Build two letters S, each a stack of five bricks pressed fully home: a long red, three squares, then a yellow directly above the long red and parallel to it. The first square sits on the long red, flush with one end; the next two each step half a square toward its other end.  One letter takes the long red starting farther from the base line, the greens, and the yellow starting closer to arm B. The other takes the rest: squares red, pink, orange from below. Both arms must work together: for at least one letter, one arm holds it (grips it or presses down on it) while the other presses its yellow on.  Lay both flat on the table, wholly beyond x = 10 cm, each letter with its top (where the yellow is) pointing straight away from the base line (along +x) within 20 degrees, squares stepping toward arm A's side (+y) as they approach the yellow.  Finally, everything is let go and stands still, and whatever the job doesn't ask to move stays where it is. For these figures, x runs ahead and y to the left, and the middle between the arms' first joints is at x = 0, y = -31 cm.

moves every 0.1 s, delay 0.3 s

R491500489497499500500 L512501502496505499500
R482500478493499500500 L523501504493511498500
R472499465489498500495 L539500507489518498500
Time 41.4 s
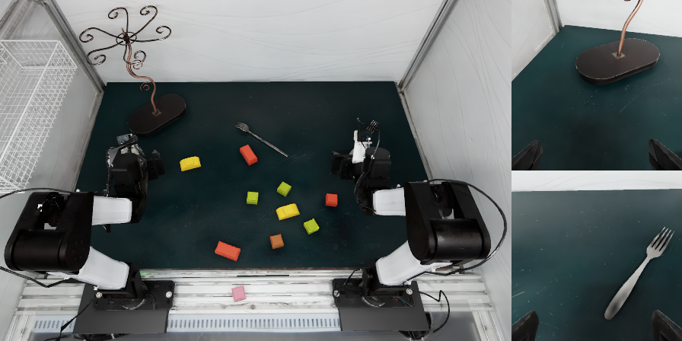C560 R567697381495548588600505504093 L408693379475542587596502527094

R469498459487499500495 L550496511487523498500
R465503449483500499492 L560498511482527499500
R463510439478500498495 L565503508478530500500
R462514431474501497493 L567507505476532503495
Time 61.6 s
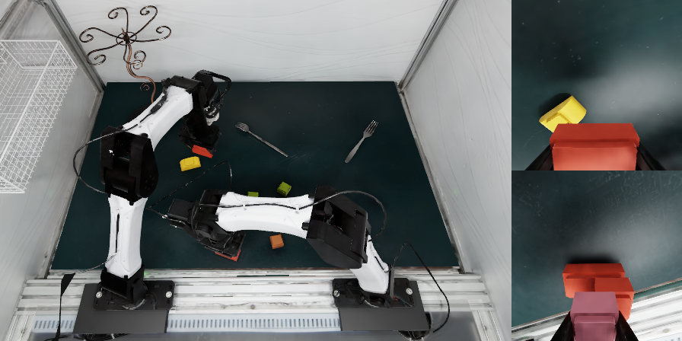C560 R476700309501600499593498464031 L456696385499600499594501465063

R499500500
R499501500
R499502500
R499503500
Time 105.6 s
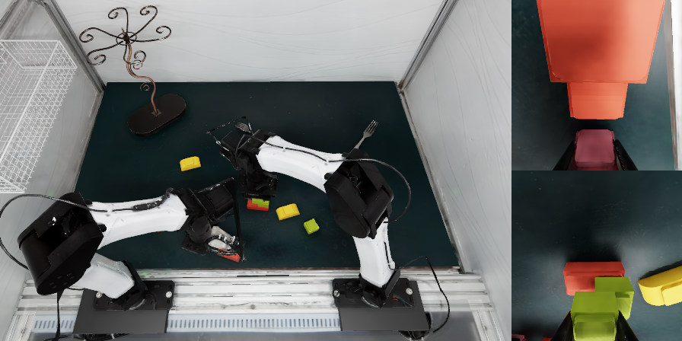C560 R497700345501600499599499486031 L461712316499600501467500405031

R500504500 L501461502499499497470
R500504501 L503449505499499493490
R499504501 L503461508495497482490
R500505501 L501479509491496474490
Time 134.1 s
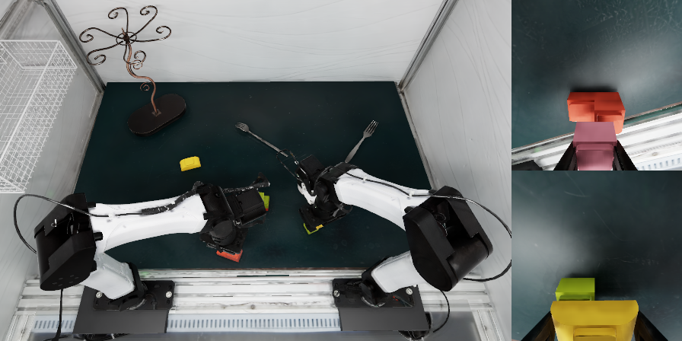C560 R540707328501600499591499541063 L478697310501600500594499467031

R500504500 L498504499
R500508499
R501512499
R501512499
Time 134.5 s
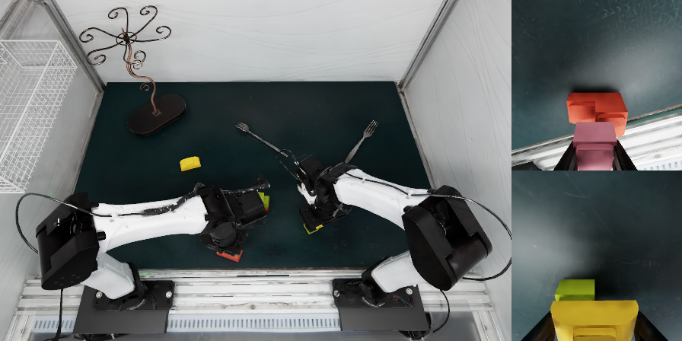C560 R540707328501600499591499541063 L478699310499600499594500467031

R501512499
R501508499
R501504499
R501504499
R501504499
R501504499
R501504499
R501504499
R501504499
R501504499
R501504499
R501504499
R501504499
R501504499
R501504499
R501504499
R500503500
R500502501
R499502501
R499502501
R499502502
R499502502
R499502502
R499502502
R498502502
R499502502
R499502502
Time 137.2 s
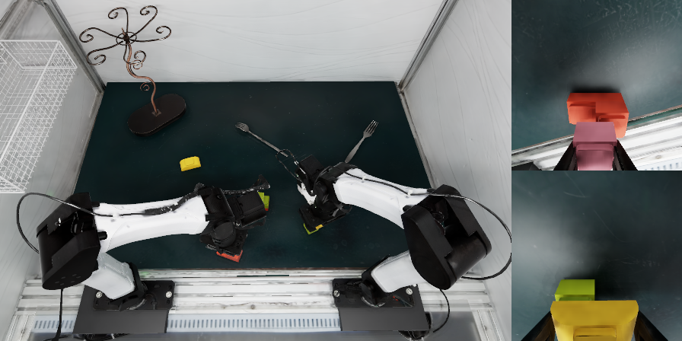C560 R540707328502600499591499541063 L478699310499600499594501467031

R499502502
R499502502
R499502502
R499502502
R499502502
R499502502
R499502502
R499502502
R498501502
R498501503
R498500503
R498500503
R498500503
R498500503
R498500503
R498500503
R498500503
R498500503
R498500503
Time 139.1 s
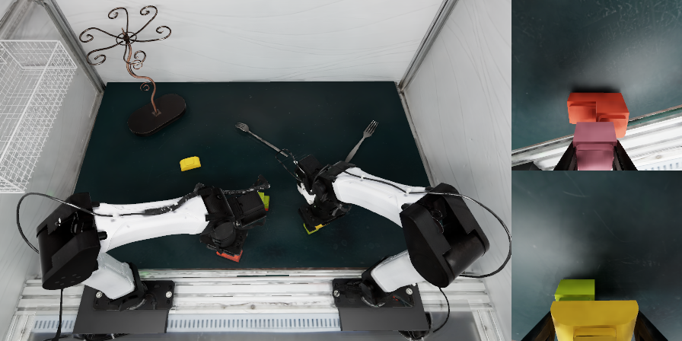C560 R540707329502600498591499541063 L478699310499600499594501467031

R498500503
R498500503
R498500503
R498500503
R498500503
R498500503
R499494501 L501500500
R501488499 L501501500
R499480498 L501502500
R496472498 L501503501
R496472499 L501503501
R498475498 L501504501
R501487495 L502503501
R503495495 L503503501
R502499497 L503503501
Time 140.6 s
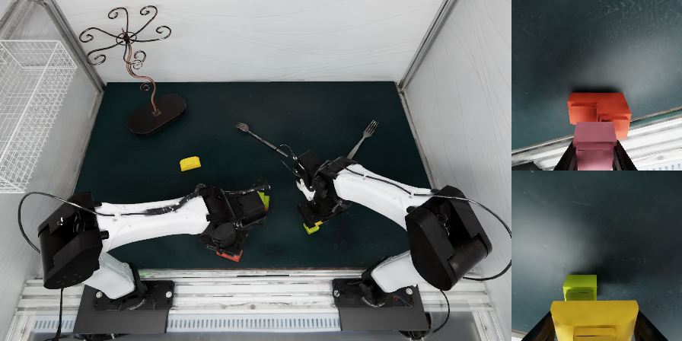C560 R539702330501600499591499541063 L477700309498600499594502466031

R503503497 L503504501
R503504497 L503503501
R503504497 L503502502
R502501498 L503502502
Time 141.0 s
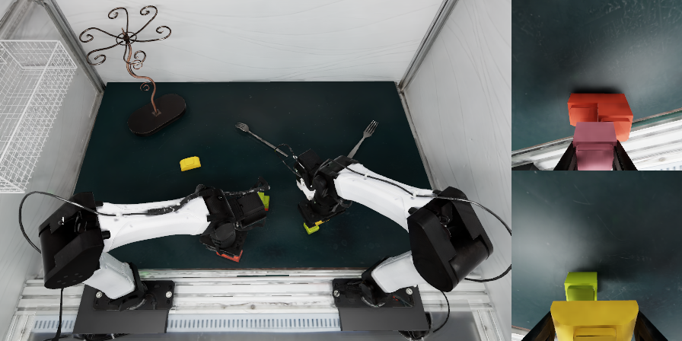C560 R539703329501600499591499541063 L477701309498600499594502466031

R502500497 L503502502
R503500496 L503502501
R503500496 L502502500
R503500495 L502502500
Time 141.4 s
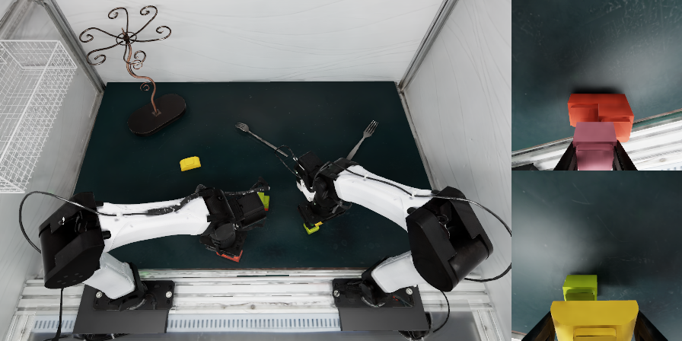C560 R539704330501600500591499541063 L477701309498600499594502466031

R503499496 L501502501
R502498497 L501502501
R501497498 L501501501
R501497499 L502501500
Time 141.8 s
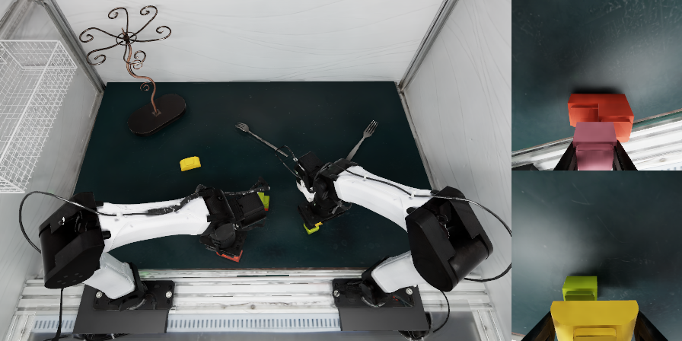C560 R539705329501600499591499541063 L477701309498600499594502466031

R501497499 L502502500
R500497500 L502502500
L501501501
L501502501
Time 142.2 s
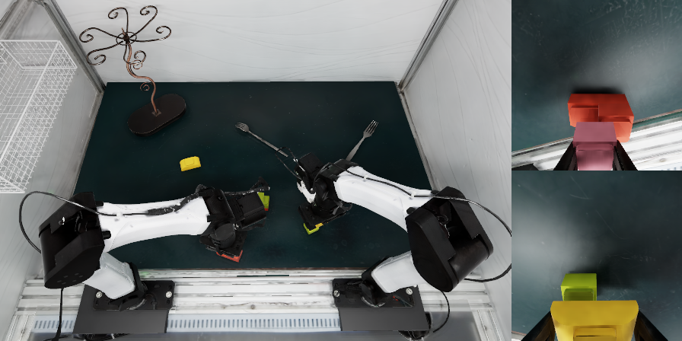C560 R539704328501600499591499541063 L477701309498600499594502466031

L501501501
L502501500
R500502501500501500490 L502494500
R501504501 L502487500
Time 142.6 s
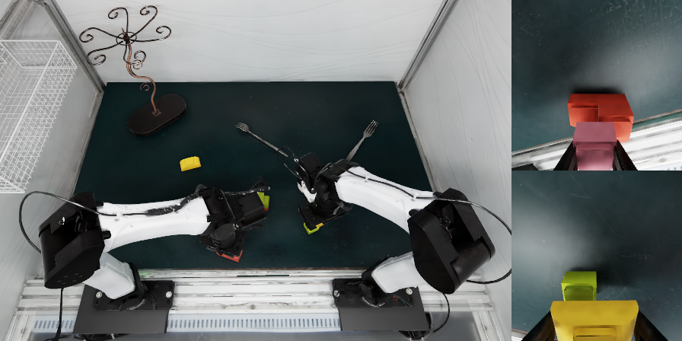C560 R540704328501600499591499541063 L477701309498600499594502466031

R501506501 L501479503
R501507501 L502471506
R500506502 L502471505
R500505503 L499475503
R500504503 L495486500
R500504502 L496492499
R500504502 L498496499
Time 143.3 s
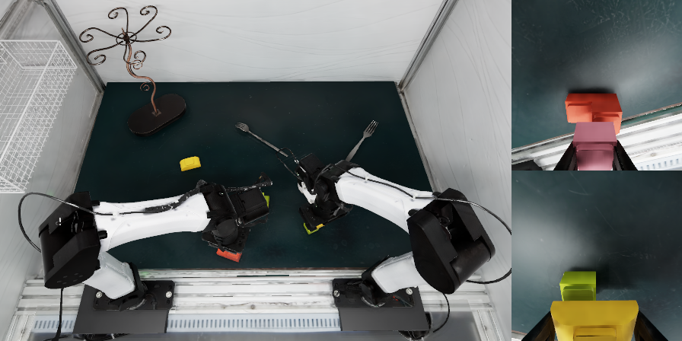C560 R540705328501600499591499541063 L479696311499600499594501466031

R500504501 L499500498
R500504500 L498501498
R501503500 L499500498
L500497499
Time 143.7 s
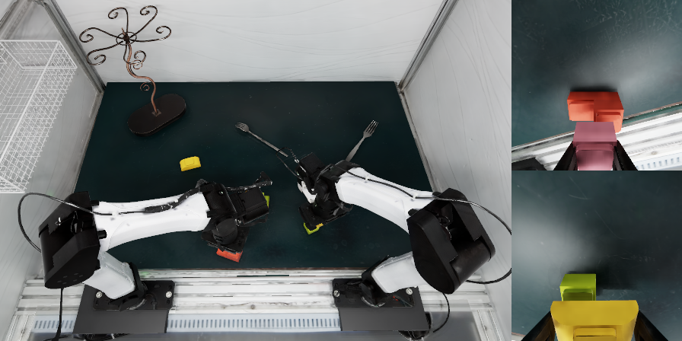C560 R540705329501600500591499541063 L478697310499600499594501466031

L500495499
L499495499
L498495499
L498495499
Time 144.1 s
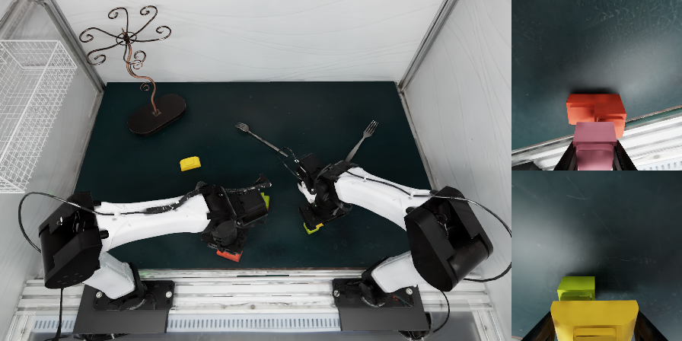C560 R540706329501600499592499540063 L479698310499600499594500466031

L498495499
L499495499
L500495500
L501495501
L503495501
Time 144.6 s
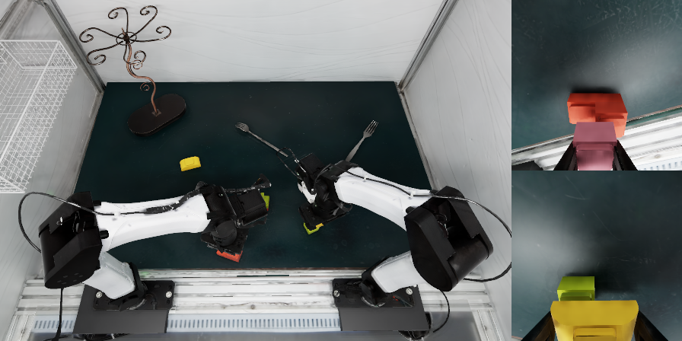C560 R540706329501600499592499540063 L478698310498600499594501466031

L503496501
L503498501
hold
hold
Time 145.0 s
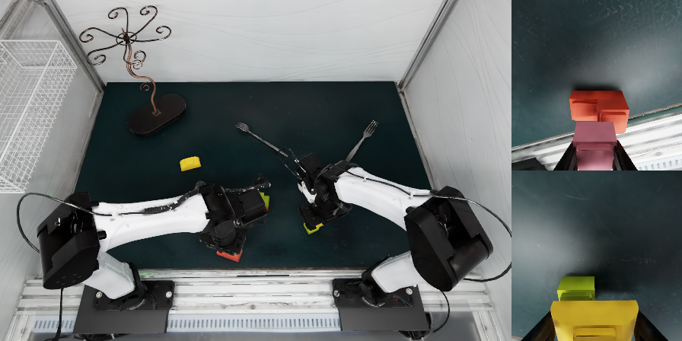C560 R540706329501600499592499540063 L478697310499600499594501466031

hold
R499501500 L502502500
R499502500 L503504499
R499502500 L503506499
R499503500 L502507500
R499503501 L501507500
R499504500 L500507500
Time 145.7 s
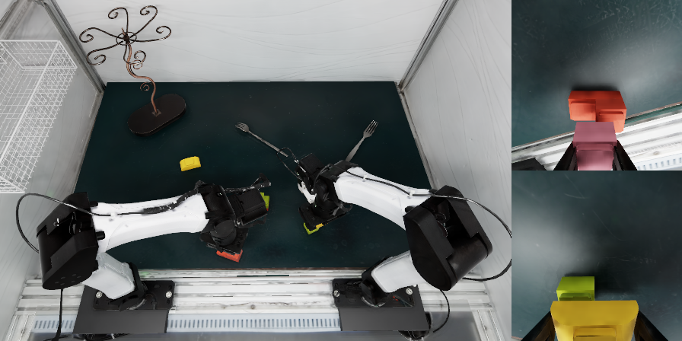C560 R540706329501600499592499540063 L478697310499600499594501466031

R499504500 L499507499
R499504500 L499507499
R499503500 L498507499
R499503500 L498507499
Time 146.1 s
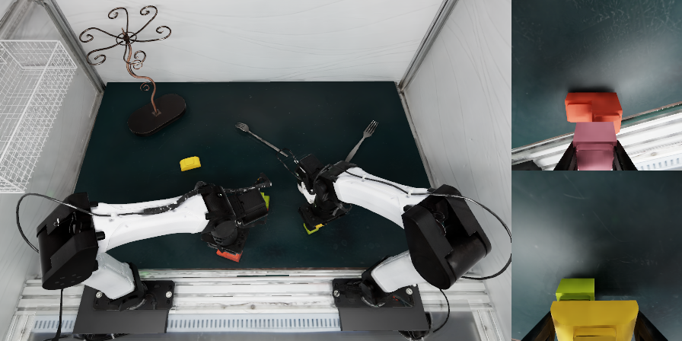C560 R540707329501600499592499540063 L479697310500600500594500466031

R499503500 L497507498
R499502500 L497505499
R499502500 L498503499
hold
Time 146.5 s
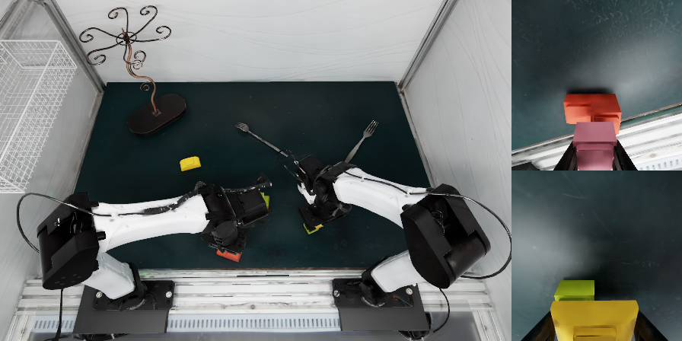C560 R540707329501600499592499540063 L479698310500600500594500466031

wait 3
R501502499
R501501499
R501501499
R501501499
R501501499
R501501499
R501502499
R501503499 L500501500
R501507499 L500502500
R501511498 L500503500
R500508500 L500503500
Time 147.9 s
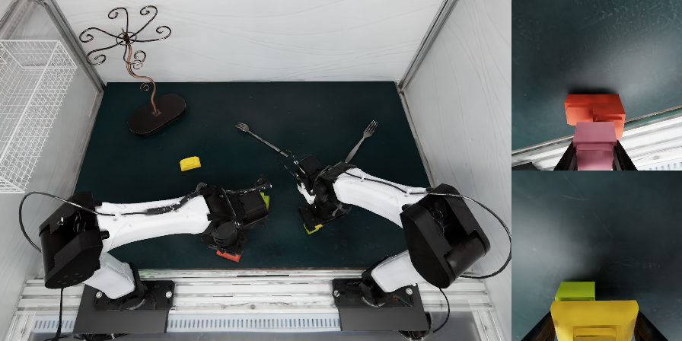C560 R540708329501600499592499540063 L478699310499600499594501467031

R501507498 L501503500
R501503498 L501502501
R501499499 L502502501
L502502501
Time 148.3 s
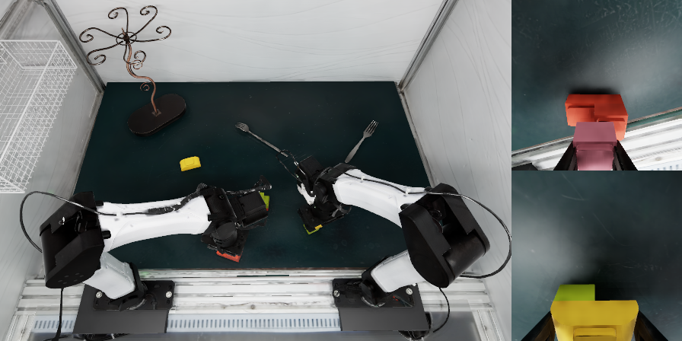C560 R540709329501600499592500540063 L478700310499600499594501467031

L501503501
L501503500
L501503500
L501502500
